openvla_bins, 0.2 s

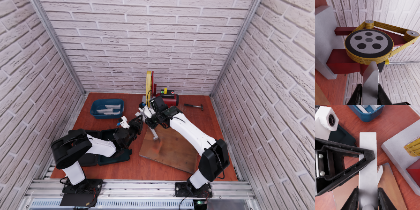R -52 95 805, -48 24 84, 60 -62 51, 27. L -100 79 835, 41 -71 57, 1 -62 -78, 20. Camera 887, 3 -65 -76

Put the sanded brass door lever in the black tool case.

128 127 128 129 127 127 0 128 128 128 128 129 129 0
